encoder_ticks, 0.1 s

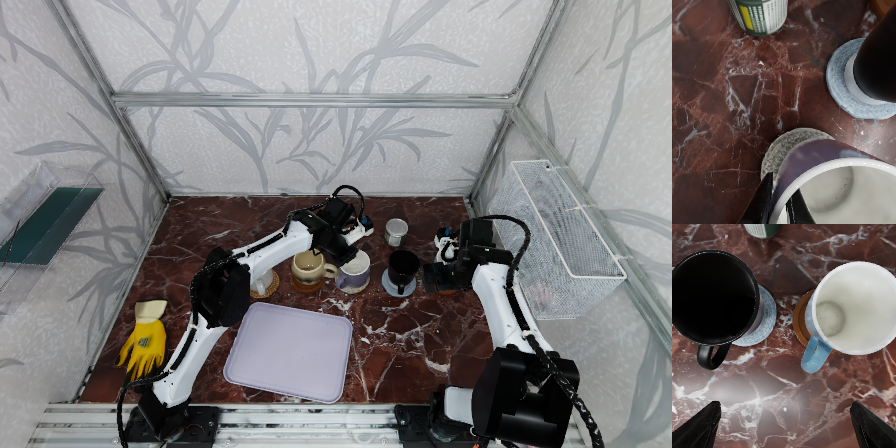R joints -10 76 59 -50 -7 -16, 299 -338 153, 40 6 -92, 13 -99 0, 93. L joints -41 140 124 -44 10 16, 422 -110 83, 24 -46 -86, -86 -50 3, 12. Camera -124 -62 877, 64 0 -77, 0 -100 0
1938,2911,2721,1474,1970,1861,93,1581,3638,3459,1542,2165,2225,12

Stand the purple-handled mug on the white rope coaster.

1938,2911,2721,1474,1970,1861,93,1582,3638,3448,1554,2150,2229,0
